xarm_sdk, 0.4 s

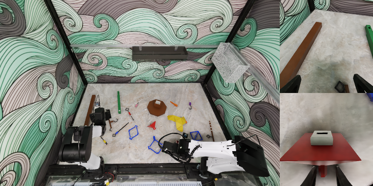R 113 -181 15, 32 -19 -93, -46 -89 3, 34. L 374 359 67, 81 30 -51, 33 -94 -4, 93. Camera -135 75 876, 65 -1 -76, -1 -100 1
right.set_servo_cartesian([113.2, -180.6, 14.7, 178.4, -22.1, -26.9])
right.set_gripper_position(307)
left.set_servo_cartesian([374.1, 358.8, 67.4, -175.5, -59.4, 15.3])
left.set_gripper_position(850)

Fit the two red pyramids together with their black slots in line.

right.set_servo_cartesian([116.6, -178.2, 12.7, 179.4, -21.9, -27.9])
right.set_gripper_position(310)
left.set_servo_cartesian([374.1, 358.9, 67.5, -175.5, -59.4, 15.3])
